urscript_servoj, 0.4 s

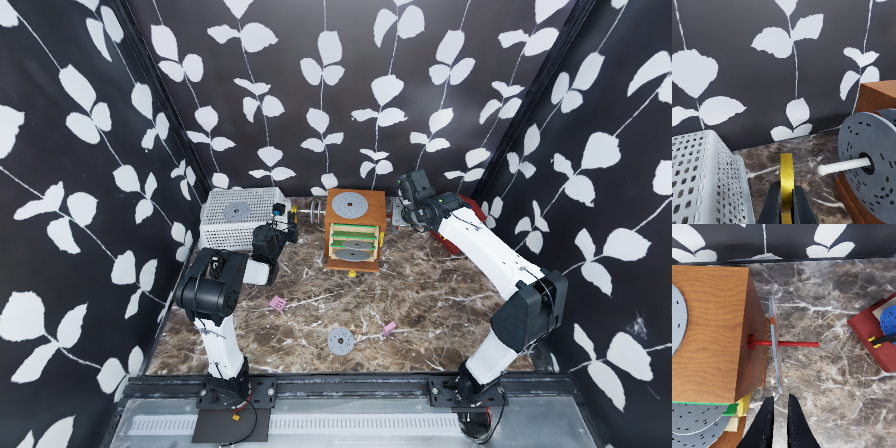R joints 25 97 95 -49 18 22, 421 -160 250, 65 -2 -76, -5 -100 -1, 12. L joints -11 108 45 61 6 1, 491 193 167, 95 -29 -5, -29 -96 0, 8. Camera -122 56 856, 64 -1 -77, -1 -100 1
servoj([0.4392, 1.6939, 1.6564, -0.8633, 0.3126, 0.3777]) # right
rq_move(222) # right
servoj([-0.1895, 1.8856, 0.7891, 1.0721, 0.1101, 0.0254]) # left
rq_move(234) # left

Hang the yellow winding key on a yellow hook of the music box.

servoj([0.4484, 1.5952, 1.4947, -0.6485, 0.2228, 0.2089]) # right
rq_move(165) # right
servoj([-0.1550, 1.8569, 0.7345, 1.1591, 0.2695, 0.0307]) # left
rq_move(255) # left
